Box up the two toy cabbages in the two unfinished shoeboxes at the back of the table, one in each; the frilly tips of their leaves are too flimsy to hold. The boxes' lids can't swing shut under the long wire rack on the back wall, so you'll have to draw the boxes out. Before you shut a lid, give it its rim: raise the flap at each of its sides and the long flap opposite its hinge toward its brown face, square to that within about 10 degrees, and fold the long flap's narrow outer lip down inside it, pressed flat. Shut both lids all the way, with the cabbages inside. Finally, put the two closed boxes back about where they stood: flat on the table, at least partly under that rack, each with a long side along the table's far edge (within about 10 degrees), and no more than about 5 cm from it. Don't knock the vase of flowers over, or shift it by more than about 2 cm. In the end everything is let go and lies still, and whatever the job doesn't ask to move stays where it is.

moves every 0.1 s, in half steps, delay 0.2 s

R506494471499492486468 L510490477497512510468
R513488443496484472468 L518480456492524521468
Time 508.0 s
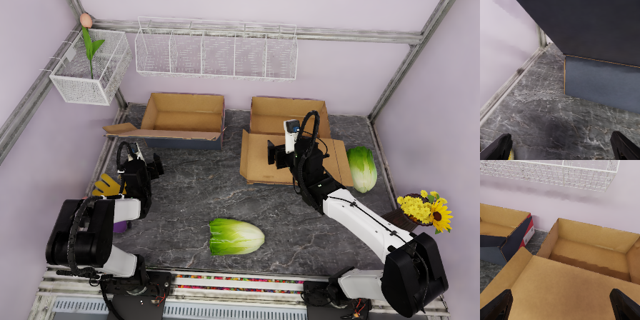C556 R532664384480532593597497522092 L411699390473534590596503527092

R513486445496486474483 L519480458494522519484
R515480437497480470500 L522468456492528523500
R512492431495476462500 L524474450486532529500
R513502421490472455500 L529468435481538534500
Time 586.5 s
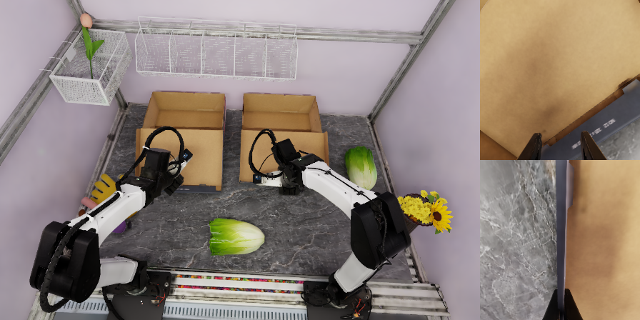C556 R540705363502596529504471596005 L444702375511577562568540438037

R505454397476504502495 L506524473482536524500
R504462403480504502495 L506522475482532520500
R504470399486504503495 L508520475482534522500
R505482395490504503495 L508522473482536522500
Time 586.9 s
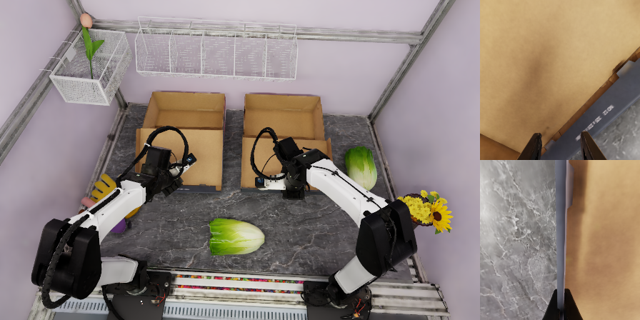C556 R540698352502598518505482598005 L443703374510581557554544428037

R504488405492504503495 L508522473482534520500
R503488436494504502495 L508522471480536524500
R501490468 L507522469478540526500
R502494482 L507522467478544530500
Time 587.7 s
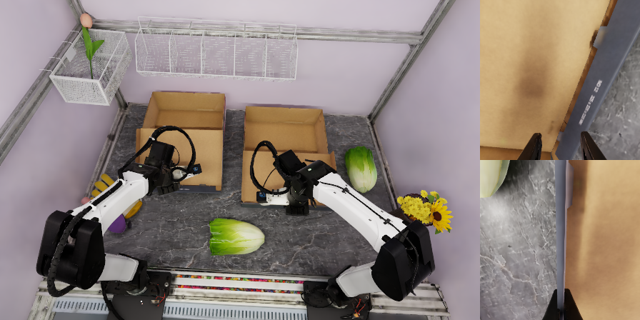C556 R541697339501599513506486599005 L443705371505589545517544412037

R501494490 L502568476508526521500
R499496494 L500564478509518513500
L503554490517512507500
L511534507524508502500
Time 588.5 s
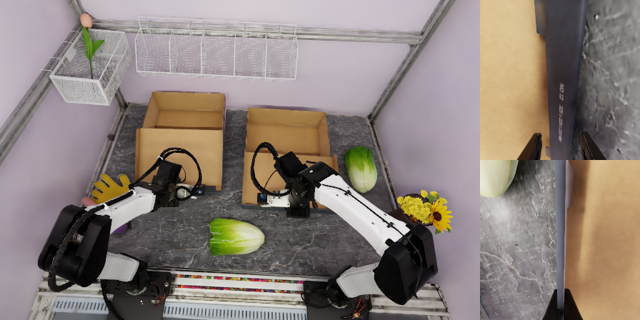C556 R541696337501599512507488599005 L442719368499585553498553415037

L509516509
L511512507498506500500
L509510509496504500500
L507510513494504501500
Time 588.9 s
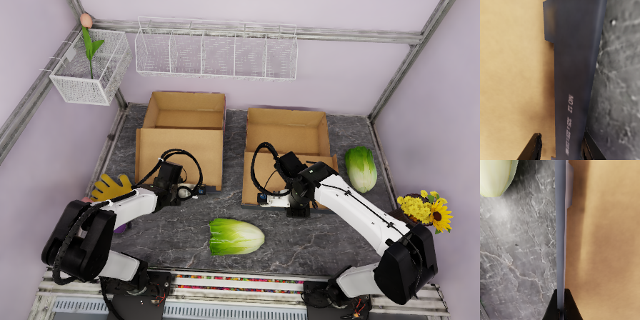C556 R541696337501599512507488599005 L443719370500583555497555417037

L507510513494504499500
L504510506494504499500
L504512498494504499500
L507512493494506499500
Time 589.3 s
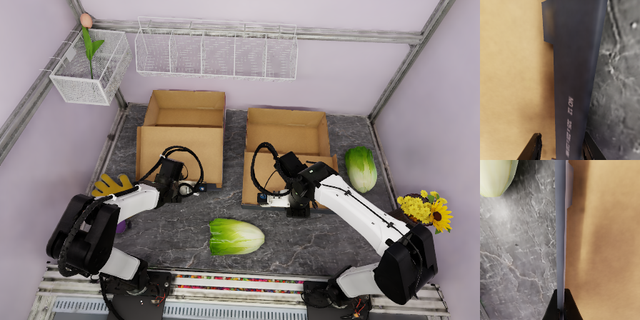C556 R541696337501599512507488599005 L443719374499583555498555417037

L507512493494506499500
L507512491494506499500
L507512493494504499500
L505510492496504498500
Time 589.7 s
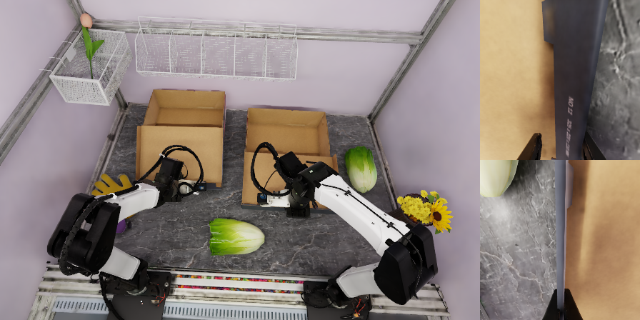C556 R541696337501599512507488599005 L443719374499584555497555416037

L503508494
L503506494
L501504494
L499504494
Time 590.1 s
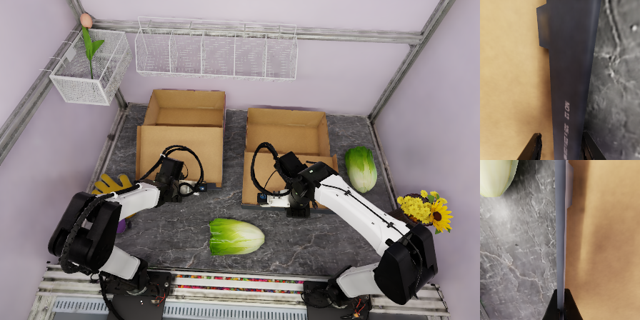C556 R541696337501599512507488599005 L444720374501584554496554416037

L499504494
L499504494
L499504494
L499504494
L499504494
L500504496
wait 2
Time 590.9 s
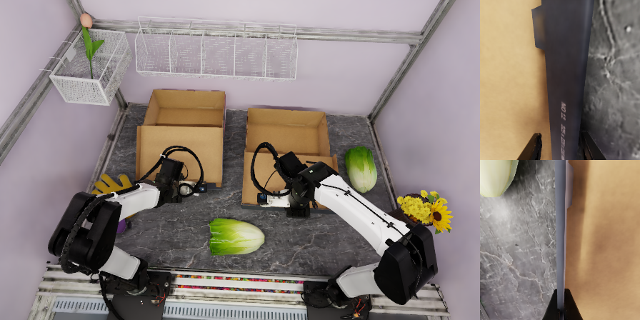C556 R541696337501599512507488599005 L444721373501585553496553415037

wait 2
R500500502 L498496502514500499500
R500500504 L498494502528500500500
R501500506 L498488504540500499500
R501500508 L501474516550500500500
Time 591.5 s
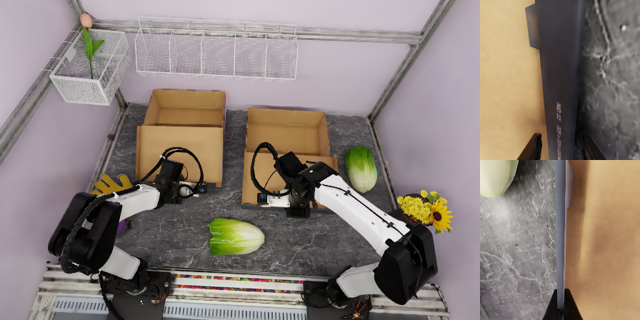C556 R541696337501599512507488599005 L443723371501583555496555417036

R501500510 L502474520552500500500
R501500512 L502474524554498499500
R499500512 L502474526554498499500
R499500512 L502474528554498499500
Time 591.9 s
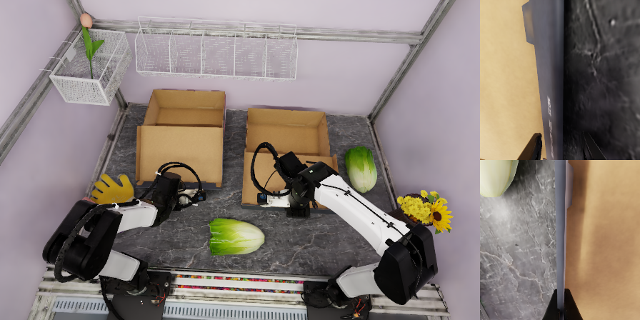C556 R541696337501599512507488599005 L443721371502567575496575433036

R499500512 L502476524540498499500
R499500512 L502476518526500500500
R499500512 L501478512516500501500
R499500510 L501480512512500499500
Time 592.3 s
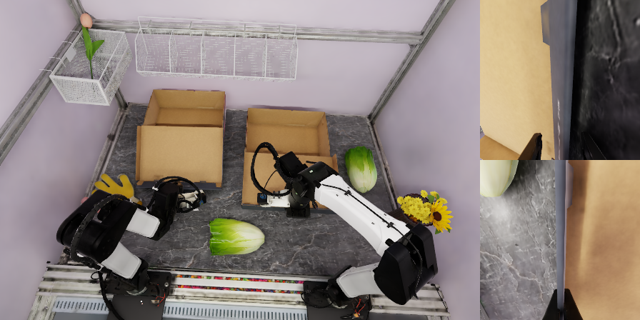C556 R541696337501599512507488599005 L443721373502554584497584446036

R499500506 L501484510508498499500
L501488508506498499500
L501492506
L502492506
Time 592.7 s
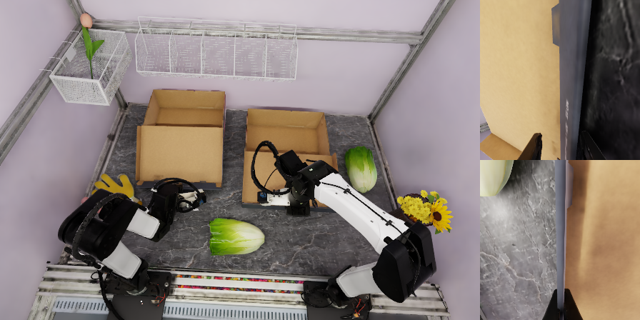C556 R541696338501599513507487599005 L443719374502552586497586448036

L502496504
L502498504
hold
hold
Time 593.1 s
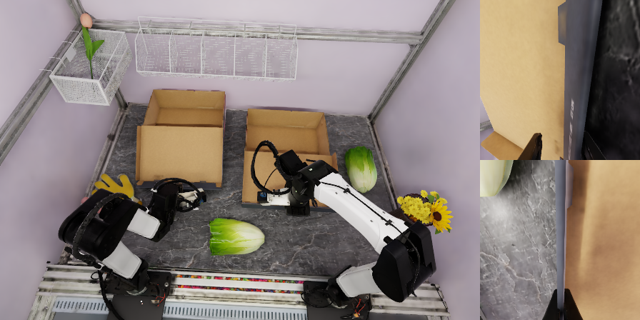C556 R541696338501599513507487599005 L443719374502551586497586449036

L502496502
L502496502
L502498502
L500498502
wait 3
R498500500500500500540 L500502498500500500465
R498500500500500500540 L500506498500500500465
R500500502500500500540 L500508496500500500486
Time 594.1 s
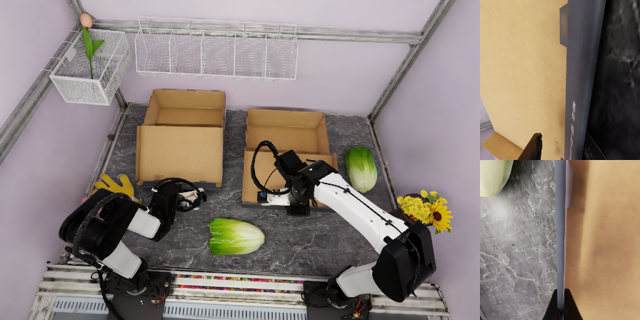C556 R541696338501599512507488599030 L444718375502550586497586450010

R504498504502500498540 L499510494
R504468500502502498540 L499510494
R506438496502502498522 L499508494
R507434493502502498506 L499506492
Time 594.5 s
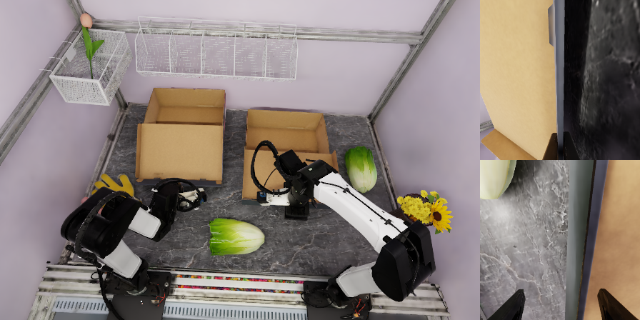C556 R540695338500599512507488599086 L444719375502550587497587450005

R532448497501518494500 L499506492
R556464499499532492500 L499506492
R577470510501546490500 L499502494484500501497
R588470519505552492500 L500496496468500501497
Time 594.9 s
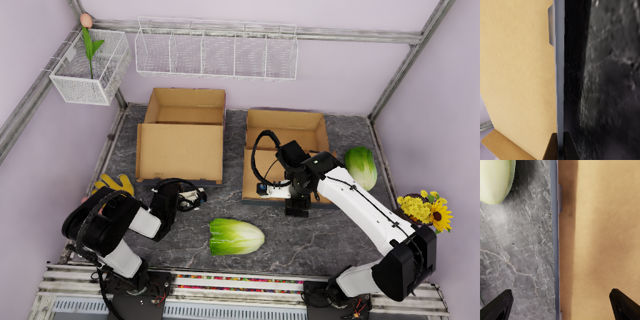C556 R542685341500599514514486598091 L444719375502550587497587450005

R594474522507552491500 L498492500456500502497
R596474522507552491500 L498498498448502502497
R569478512507538493500 L495518486452502502497
R567478514507536493500 L492528477448502502497
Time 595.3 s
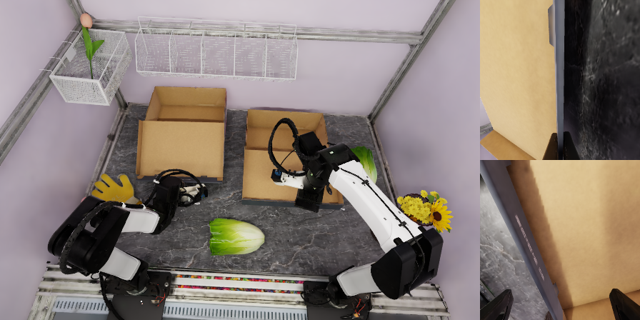C556 R554683345506599515537484592091 L445714378502558582497582442005

R574480516505538494500 L490524475446500503497
R567480514505534494500 L492516479454500502497
R574484518505536494500 L492510477452500502497
R578490520503536494500 L490514473448500502497
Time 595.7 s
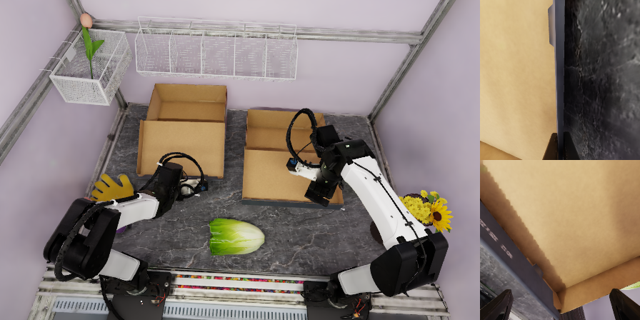C556 R564679349510598518553480582091 L445713379501572570496570428005

R570494516501532494500 L490516471450502502497
R574496522503536494500 L488494457448502502497
R574496524505536494500 L487474443446502501497
R566496523505532494500 L487470443450502502497
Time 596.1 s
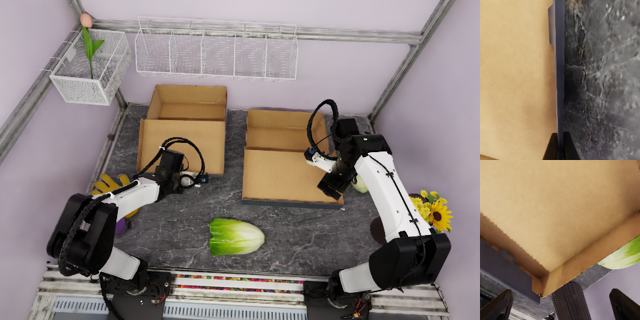C556 R576678353514598517567478571091 L445711379501583555496555417005

R575498530505536494500 L486466425450502502497
R577500536507538493500 L484464411450502502497
R569502532507534493500 L483470413454502502497
R571506534507538491500 L480464403456500502497
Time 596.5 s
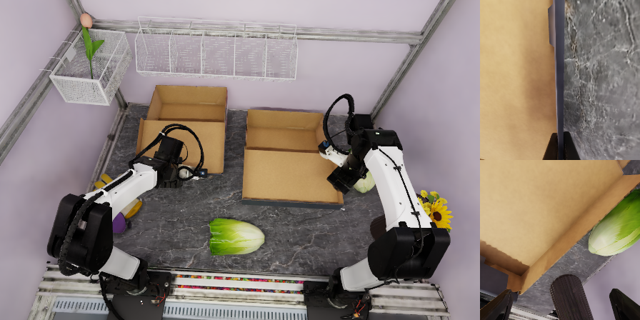C556 R585678357517597515577477560091 L445705375501590543495543410004

R573508538507540491500 L477462394458502502497
R565506537507536493500 L478466404464500501497
R570514540507538491500 L477468398468502501497
R570518542509540491500 L479472391470502501497
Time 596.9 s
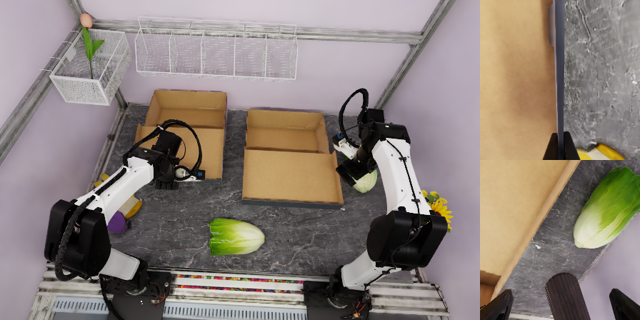C556 R595680363521597514586475544091 L443699366500596530494530405004

R559516539507536491500 L480476403474502500497
R560524543509538491500 L481482399476502500497
R556526543509538491500 L481494399478500500497
R556526543509538491500 L481500399480500500497
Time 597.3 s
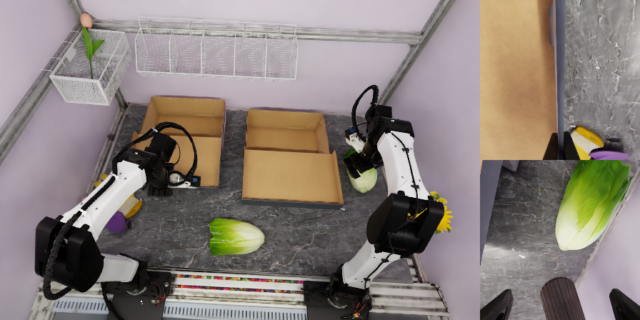C556 R604685369525596511592473528091 L441694355500597524494524403005

R550526540507534493500 L487500415478500500497
R541522533507530493500 L490502433478500500497
R532518525507526493500 L491504447478500500497
R526514520505522492500 L492504451480500500497
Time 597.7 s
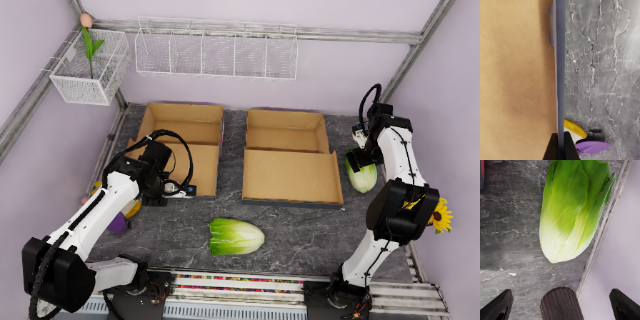C556 R609689375527596510595472515091 L439694348500598521493521403005

R526512518505518492500 L494502450480500500497
R525510516503516492500 L494502452482500500497
R525510514503516492500 L494500452482500500497
R525510514503516494500 L494500454482500500497
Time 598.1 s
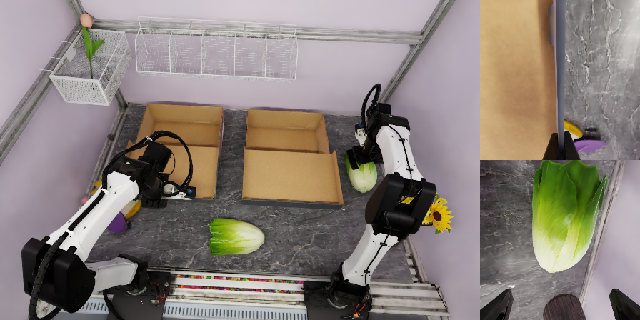C556 R611692378528596509596471508091 L439694347500598519493519402005

R525510514503516494500 L494498452482500500497
R523508510503514494500 L494498456482500500497
R519504506501510492500 L494498458484500499497
R516502503501508492500 L495498462486500499497
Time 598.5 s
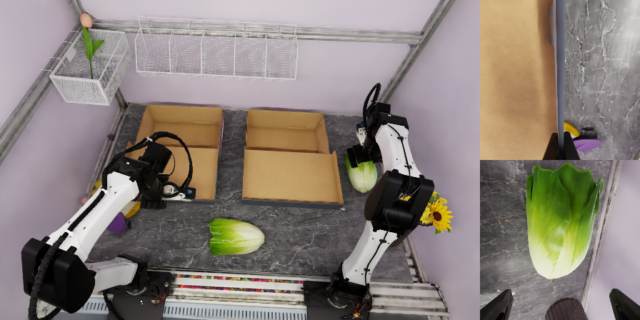C556 R612694380528596509596471503091 L439694345500599517493517402005

R516500501501506492500 L495498462486500499497
R514500501501506494500 L495498464486500499497
R514500501499506494500 L495498464486500499497
R512502499499504494500 L495498466488500499497
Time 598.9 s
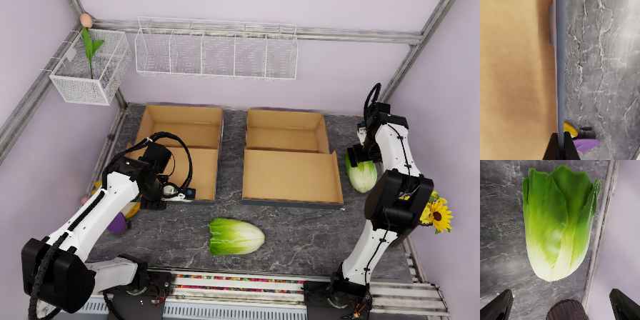C556 R613694380530595509595470501091 L439694344500599516493515401005

R510502499 L496498474490500499497
R506502499 L498498482494500499497
R504502498 L499500492
hold
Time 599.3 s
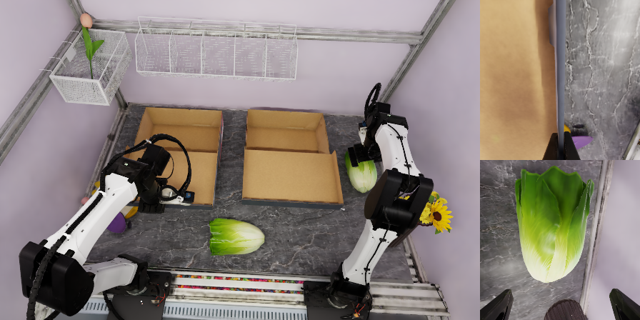C556 R614693381532594509595468500091 L438694341500599511493511401005

hold
hold
R498502498
R498502498
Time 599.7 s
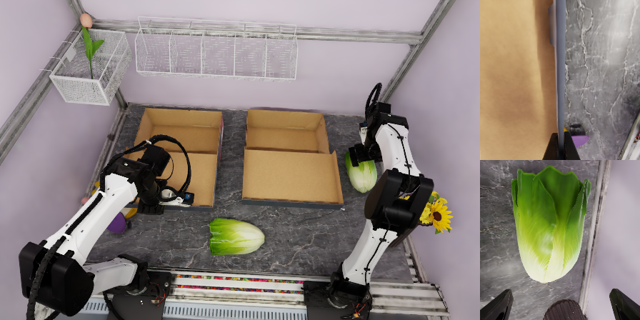C556 R615693381532594509595468499091 L438694340500599511493511401005

R498502498
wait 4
L502500502500500500540
L502498502500500500540
L500498502500500502540
L494498504502498504540
L494498504502498504540
L494498504502500504523
